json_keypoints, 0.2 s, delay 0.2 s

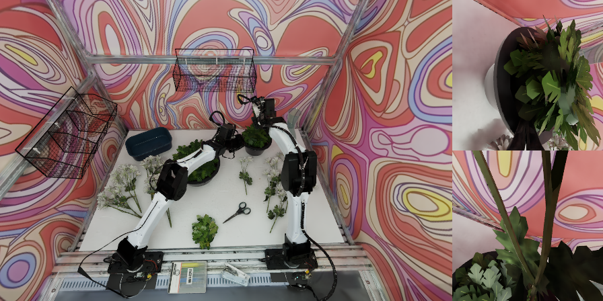R 620 -238 213, 84 -1 -54, 23 -89 38, 5. L 540 -159 101, 51 -71 -48, -14 -62 77, 3. Camera -145 -34 857, 64 -2 -77, -2 -100 1
{"right": {"points": [519.3, -235.8, 278.4, 617.0, -226.4, 208.3, 622.9, -248.6, 217.8]}, "left": {"points": [478.1, -73.5, 159.0, 537.9, -165.9, 109.9, 541.2, -151.5, 92.1]}}

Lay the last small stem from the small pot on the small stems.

{"right": {"points": [452.1, -213.1, 297.5, 530.7, -210.4, 206.1, 538.3, -229.7, 214.9]}, "left": {"points": [474.6, -71.5, 141.6, 532.0, -160.9, 84.7, 534.2, -145.0, 66.9]}}
